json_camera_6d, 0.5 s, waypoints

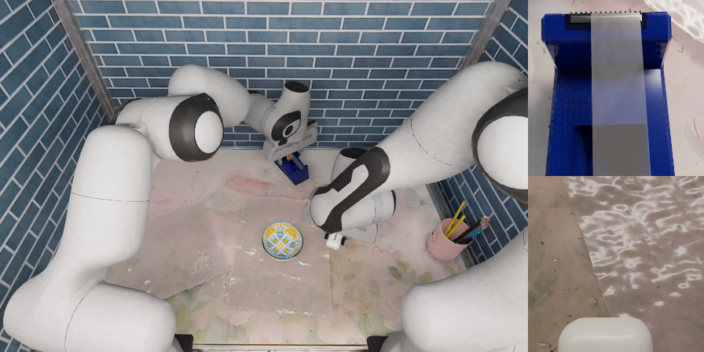R 200 174 864, -3 80 60, -91 -27 32, 37. L 89 -65 1073, -1 66 76, -85 40 -36, 57. Camera 863, 0 -66 -76
{"right": {"position": [0.200, 0.174, 0.864], "rotation": [-0.422, 0.533, -0.734, -0.906, -0.272, 0.324], "gripper": 0.037}, "left": {"position": [0.089, -0.065, 1.073], "rotation": [0.533, 0.642, -0.550, -0.846, 0.398, -0.356], "gripper": 0.057}}

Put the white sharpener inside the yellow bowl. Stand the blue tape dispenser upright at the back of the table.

{"right": {"position": [0.124, 0.161, 0.865], "rotation": [-0.205, 0.606, -0.769, -0.979, -0.137, 0.153], "gripper": 0.030}, "left": {"position": [0.041, -0.073, 1.113], "rotation": [0.526, 0.640, -0.560, -0.850, 0.397, -0.346], "gripper": 0.051}}
